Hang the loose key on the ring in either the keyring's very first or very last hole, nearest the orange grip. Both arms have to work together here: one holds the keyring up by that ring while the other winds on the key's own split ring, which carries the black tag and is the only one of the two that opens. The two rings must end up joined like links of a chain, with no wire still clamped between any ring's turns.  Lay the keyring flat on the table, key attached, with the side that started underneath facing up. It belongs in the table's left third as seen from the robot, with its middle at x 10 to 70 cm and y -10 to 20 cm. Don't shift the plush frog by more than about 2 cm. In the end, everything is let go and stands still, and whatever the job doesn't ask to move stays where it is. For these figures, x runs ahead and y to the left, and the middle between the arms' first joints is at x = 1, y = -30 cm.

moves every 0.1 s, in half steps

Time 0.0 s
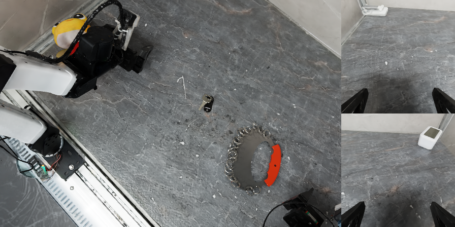C574 R587670240572543554563491423094 L472674354551552569581500441094

R504462518493496504489 L514460500503508503484
R507426535486492511489 L527418498503514506484
R500384542482488516484 L532376493507520507477
R487370535479486518489 L537352483509526508485
R463428517463482528487 L532394453504534518479
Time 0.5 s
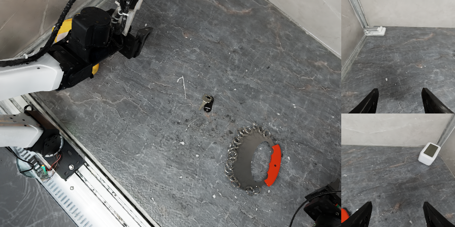C574 R590649248569546555566491425072 L477653354555547569577504436061

R449484509451478536493 L531440432499540527487
R453520499455482531500 L521484439496534527493
R456530504456482530495 L525500440497538525491
R459532513458480531495 L534496440503540523491
R461524528458478531492 L548492435510548521488
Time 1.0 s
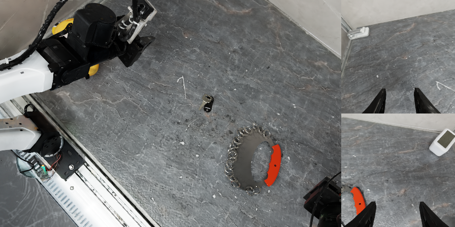C574 R584649251554570547575487435061 L482652343560558555560514421041

R459518533461478531495 L556488435513552518492
R453524527459476533493 L555492436516552515489
R449530523458476534500 L555496436516552515493
R448532519458478534494 L555502433516552515490
R445532516458478534500 L555506433516552515493
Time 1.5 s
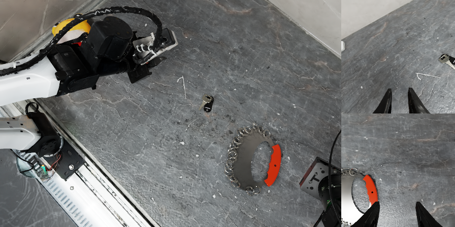C574 R579653259534587535584488448051 L491655331567563540531525408024

R442534510456478536494 L553510432514552514490
R439536507456478536500 L553512432516552513494
R441544506458478534500 L553522435514550511494
R443548503461480531500 L552528439514546508500
R449544500466482528500 L549524450513540504500
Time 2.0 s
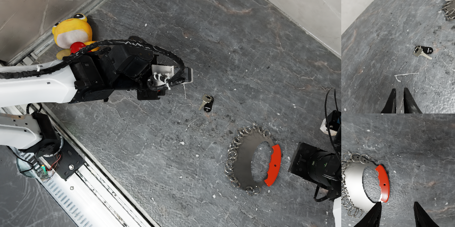C574 R572661265515597517591493460046 L499663318568570523499532405013

R458538497470486524500 L542518460511532500500
R462532496476488521500 L537514469508526497500
R466526497480490517500 L531514472506522497500
R467524496482490516500 L525514474504518496500
R472518497485492513500 L521512476503516497500
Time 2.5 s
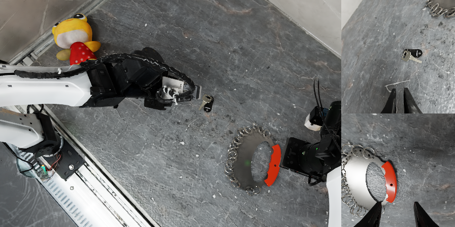C574 R569667267506600507593497464046 L503668313568571518488536407013

R473516496487492513500 L517510477503514497500
R476514493489492511500 L515510479501514499500
R477512494489492511500 L514510477501512499500
R477512497487492510500 L513512479501512499500
R477512497487492510500 L513510479501512499500
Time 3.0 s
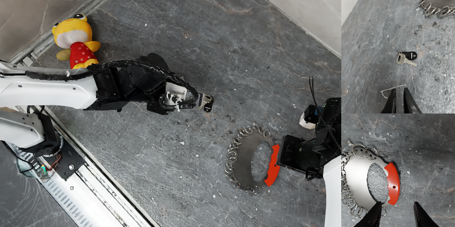C574 R567670268503600504594498467046 L505671311569571516482537409013

R477510494489494509500 L508508483500510497500
R479504490490496510500 L507502487500508497500
R482500490492496509500 L506500489499506499500
R483500489492496509500 L506498489499506499500
R483502489493496507500 L506498489499506499500
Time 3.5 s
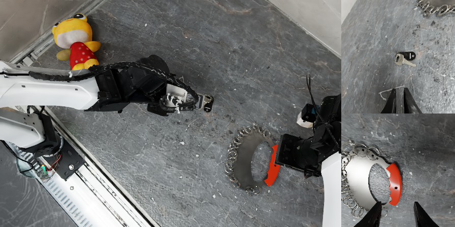C574 R567670268502600503595499467046 L505672310569571515481538409013

R483502489493496507500 L506500489499506499500
R486502492493496507500 L504500490
R489502494493498504500 L504498493
R494500497 L503498497
R496500496
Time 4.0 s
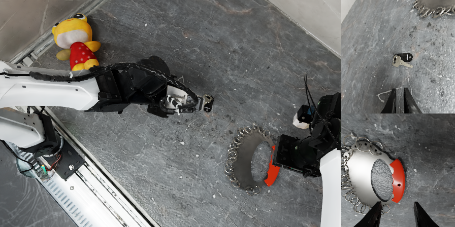C574 R565671267499600499595501469046 L506672309569571513479537410013

hold
hold
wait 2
L517508506500504500500
L531516508500506500500
L541516513500508497500
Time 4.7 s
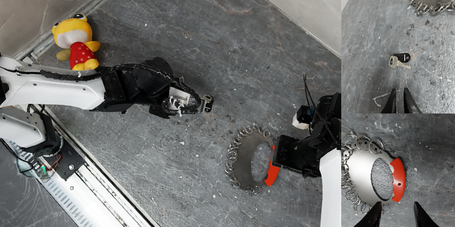C574 R564671267499600498595501469046 L507676308568573511476536410013

L537498514503506494500
L537486514504506490500
L535484515503504491500
L534490514501504493500
L528494514501504496500
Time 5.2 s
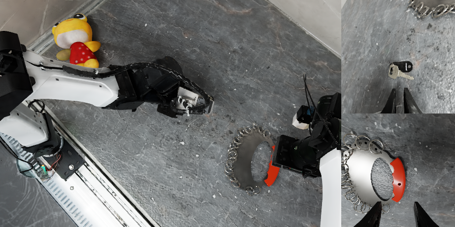C574 R564671267499600498595501469046 L513677309569572508473536411013

L526494514501504496500
L524494515501502496500
L527494515503502494500
L521492515
L516488513
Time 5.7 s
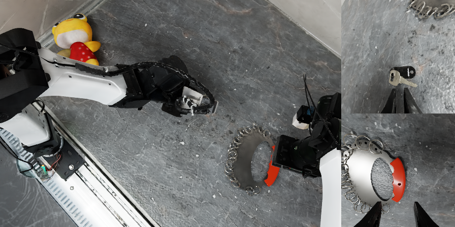C574 R564671267499600498595501469046 L515679310569572506470537412013

L513484513
L511484511
L510484513
L510486513
L507488510
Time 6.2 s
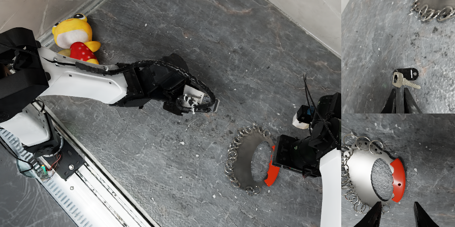C574 R564671267499600499595501469046 L517678311571570507471538412013

L504494504
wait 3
L510506501
L516512504497498500500
L521516504
L518516501
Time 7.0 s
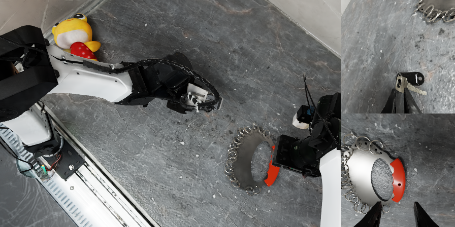C574 R564671267499600499595501469046 L519679312571570507472538412013

L516514501
L511508500
L511510500
L513510499
L514512500
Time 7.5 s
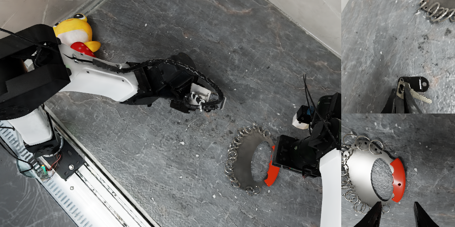C574 R564671267499600498595501469046 L521681313571570507472538412013

L510510499
L506506497
L501502496
L501502496
L501502496
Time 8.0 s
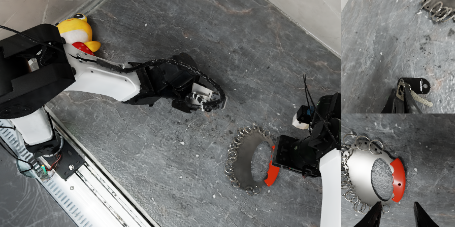C574 R564671267499600498595501469046 L522682313571570507472537411013

L501502496
L501504496
hold
hold
hold
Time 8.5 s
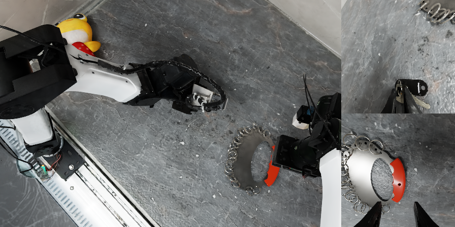C574 R564671267499600498595501469046 L522682312571570507472537411013

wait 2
L501500501503500503500
L503500500503502503500
hold
L497506500
L493510499
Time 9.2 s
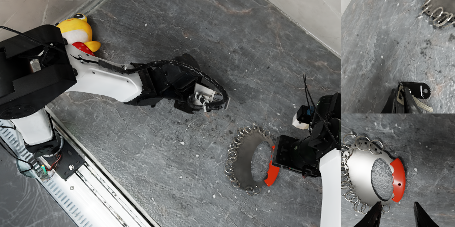C574 R564671267499600498595501469046 L523681313572569508473538411013

L493508499
L493506499
L496504499
hold
hold
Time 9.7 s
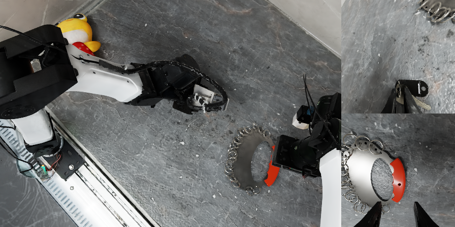C574 R564671267499600498595501469046 L523682312570571507471537412013

hold
hold
L501498501501500499487
L501498501501500499487
hold
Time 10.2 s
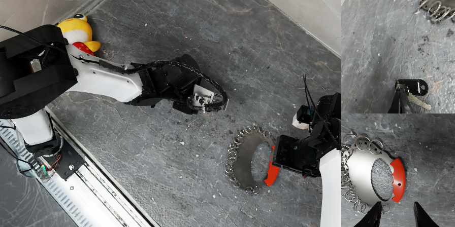C574 R564671267499600498595501469046 L522682312570571507471537412002

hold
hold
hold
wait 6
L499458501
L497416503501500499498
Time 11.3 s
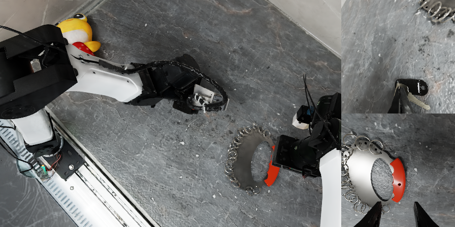C574 R564671267499600498595501469046 L523682312570571507471538412002

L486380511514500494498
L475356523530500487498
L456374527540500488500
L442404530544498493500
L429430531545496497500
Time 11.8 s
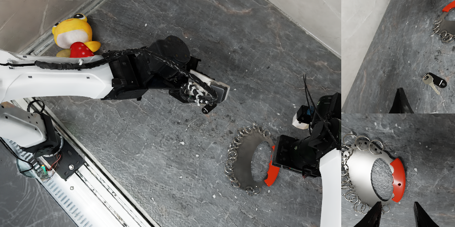C574 R564671267499600498595501469046 L521656315578560518476556421000

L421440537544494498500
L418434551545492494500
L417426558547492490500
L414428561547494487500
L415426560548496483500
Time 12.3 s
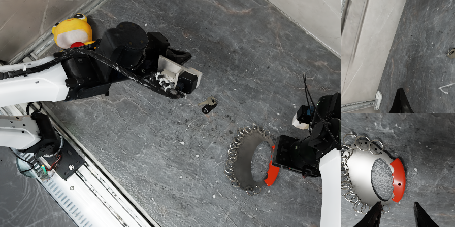C574 R564671267499600498595501469046 L506642325580547538483577439000

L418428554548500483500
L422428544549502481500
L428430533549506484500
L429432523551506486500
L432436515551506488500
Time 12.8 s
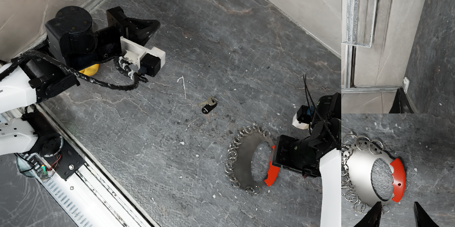C574 R564671267499600498595501469046 L487628337581523555495594467000

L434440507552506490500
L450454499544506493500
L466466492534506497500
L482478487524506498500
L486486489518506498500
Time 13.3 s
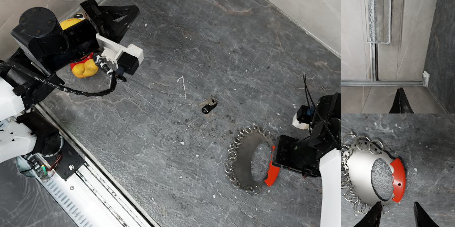C574 R564671267499600498595501469046 L478620339581508558498599490000

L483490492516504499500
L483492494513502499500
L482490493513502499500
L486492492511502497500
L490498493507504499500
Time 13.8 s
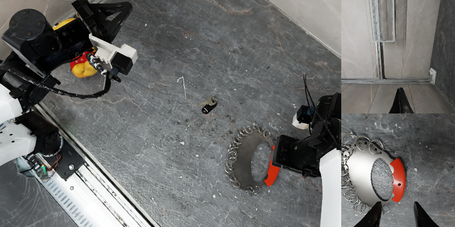C574 R564671267499600498595501469046 L475618339580503559498600498000

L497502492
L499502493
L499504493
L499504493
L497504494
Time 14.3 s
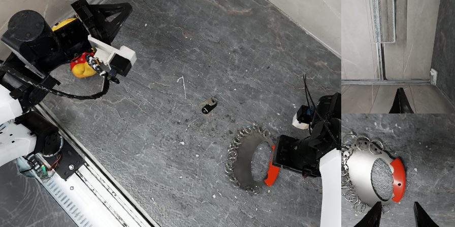C574 R564671267499600498595501469046 L474619339581502558498600499000

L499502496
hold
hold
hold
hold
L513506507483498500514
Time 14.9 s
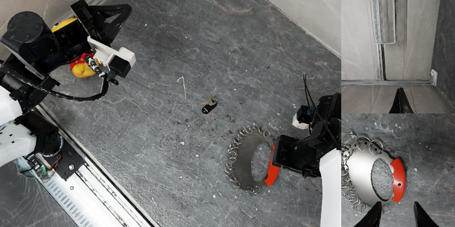C574 R564671267499600499595501469046 L474619338582502558499600499001

L524512513467498499506
L535518518453494499500
L541512518450492499500
L541518518446490500505
L537522517443488503505
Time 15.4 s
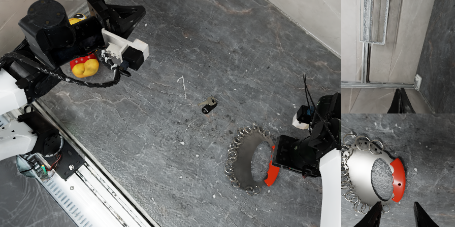C574 R564671267499600499595501469046 L482622340581516556499596473004

L537524514445484505506
L537528511445484507500
L537536505445482510500
L535538504443480512500
L535538498445478513505
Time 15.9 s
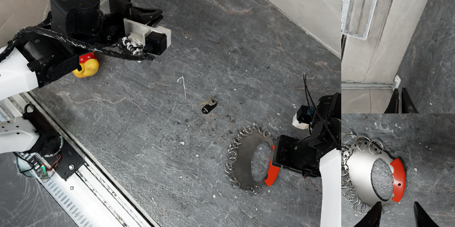C574 R564671267499600499595501469046 L490627341578535552499584446008

L534540497448476516505
L531542491449472517505
L531544489452470520500
L528544483452468523500
L525544480455468526500
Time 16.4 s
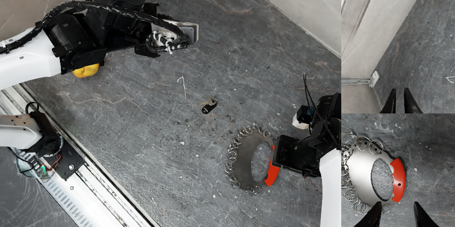C574 R564671267499600499595501469046 L499633339568556547500564423014

L521546476458466529506
L518548470461464531506
L515550465463462534506
L514550463468460536500
L513550459471458538505
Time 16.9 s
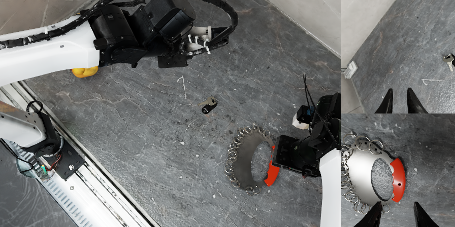C574 R564671267499600499595501469046 L509642331549577540508542409023

L511550455473456541500
L511552452475456543505
L510556450478456543500
L510562453473458541500
L512566456471458538500
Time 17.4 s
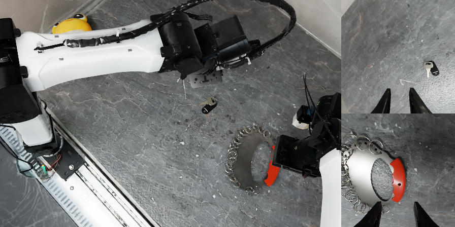C574 R564671267499600499595501469046 L519651322526591533522528407029

L496548470479468533500
L496552470475472528500
L501554465469476526500
L504544470473482521500
L501554467472482523500
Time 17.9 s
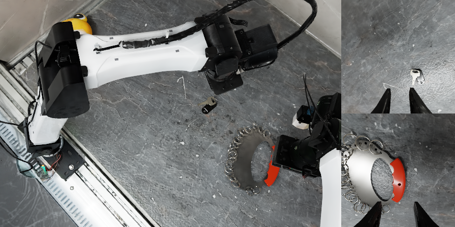C574 R564671267499600499595501469046 L526660319515597522536515408029

L491552466473484524500
L496548467472484523500
L489538475479488521500
L481536476482490521500
L479530476483490523500
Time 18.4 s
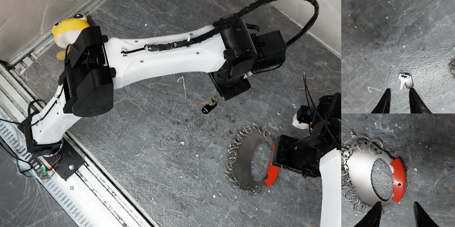C574 R564671267499600499595501469046 L530666316510599510544505410029

L482530479485492521500
L480530480486492520500
L474532480487494521500
L476528482487494521500
L480526483487494521500
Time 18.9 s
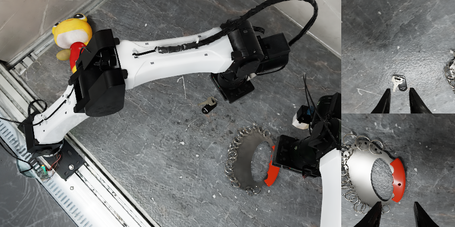C574 R564671267499600499595501469046 L532670313508600504549500413029

L479526485489496520500
L472522486492498520500
L467518487494500520500
L469514492496500518500
L469514492496500518500
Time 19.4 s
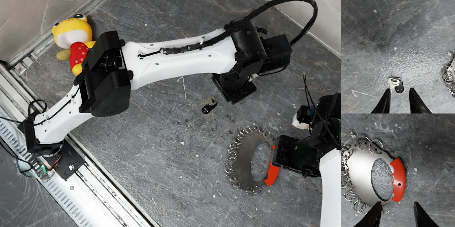C574 R564671267499600499595501469046 L532671313507600501550498414029

L469514492496502518500
L469514492496502518500
L470512493497502517500
L476508496497502514500
L483502497499502510500
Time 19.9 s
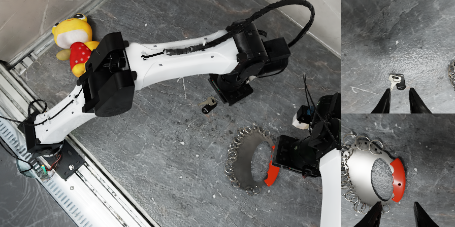C574 R564671267499600499595501469046 L530673312501600500551499414029

L490500499
L494500500
hold
hold
hold
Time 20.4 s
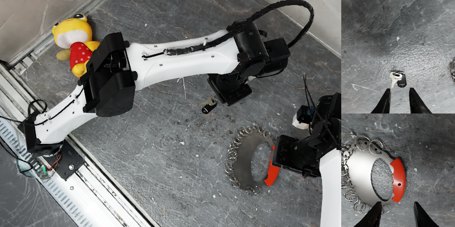C574 R564671267499600499595501469046 L528673311499600499550500414029

hold
L500506500494514497500
L499510501486528494500
L497514503482540490500
L494518503477544489500
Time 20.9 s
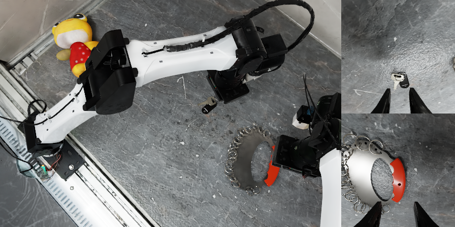C574 R564671267499600499595501469046 L527674313499600494539495408029

L496514499477548486500
L503504494477550480500
L506500491476552476500
L504498490476552473500
L506494491479552470494
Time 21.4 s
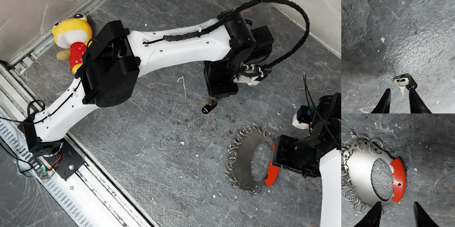C574 R564671267499600499595501469046 L526679313501598480511480403028

L506488491479550468494
L508480491480550463495
L510474493480550461500
L510470493480548458500
L511464494483548455500
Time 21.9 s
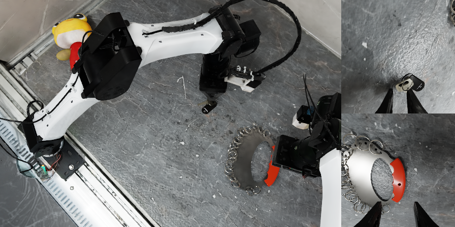C574 R564671267499600499595501469046 L524683314506594467481469407022

L513462493483548452500
L513460493484546451500
L513458493486546449495
L510456493487544448495
L511454491487544445495
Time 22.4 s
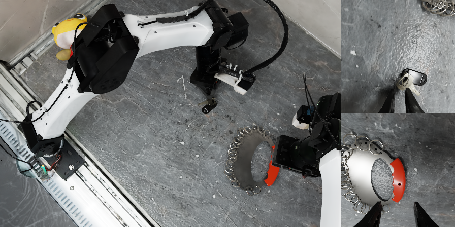C574 R564671267499600499595501469046 L523684314514589456451468419017

L511454491487542445500
L513454493490542442500
L511454494490540442500
L513452493493530453500
L514452491494518463500
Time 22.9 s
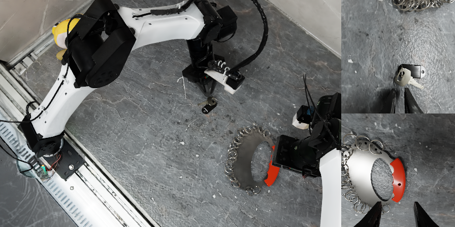C574 R564671267499600499595501469046 L523683316523582448429477433015

L515454487496510473500
L514456486496506479500
L513456487496504482500
L511458489496502484500
L510462490496500487500
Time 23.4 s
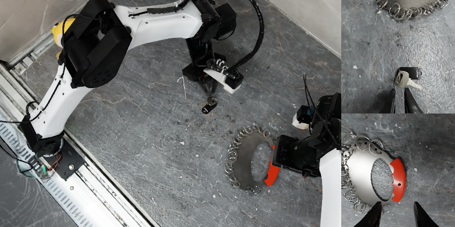C574 R564671267499600499595501469046 L523680315526581447426482436015

L507476493497500492500
L503494494
L500504497
L497508500
L499506501
L499506501
L497506500
L499506501
L499506501
L499506499
L500506500
L499506501
L501512499507502510500
L506516494514502517500
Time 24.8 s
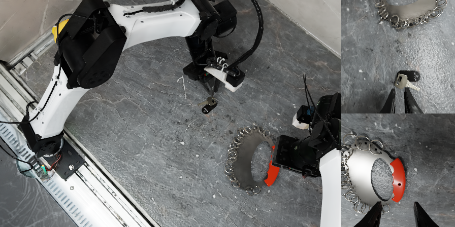C574 R564671267499600499595501469046 L524676314530579446425485436015

L508522491523504525500
L508528489526504528500
L501528493521502527500
L492530500514500520500
L492530506510498516500
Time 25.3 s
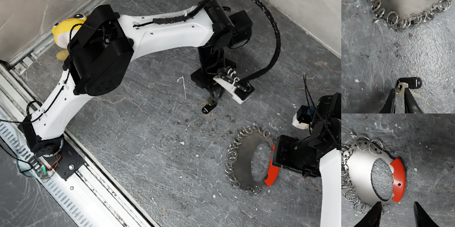C574 R564671267499600499595501469046 L527678311520586454424485437015

L494530503507498510500
L496534501504498510500
L496532501506498508500
L496530501506498508500
L496528501504498507500
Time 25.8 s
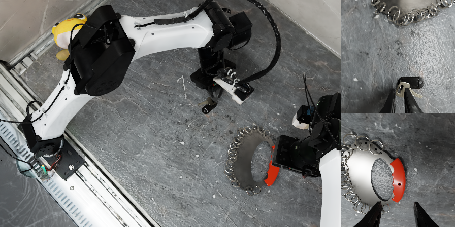C574 R564671267499600499595501469046 L527680311520587455425484436015

L496524501504500507500
L496522501504500507500
L496522501503500508500
L496520501503500506500
L499512501
